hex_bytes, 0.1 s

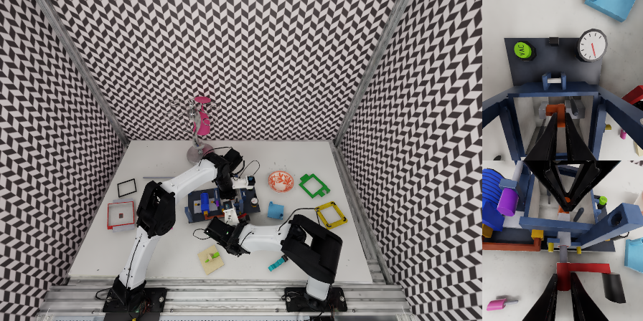R -29 846 362, 1 74 68, 97 -17 17, 20. L -46 825 478, 20 98 2, 17 -1 -99, 10. Camera 880, -1 77 63, 100 1 0

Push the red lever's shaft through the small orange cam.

800800800800800800E8B800800800800800800BBE
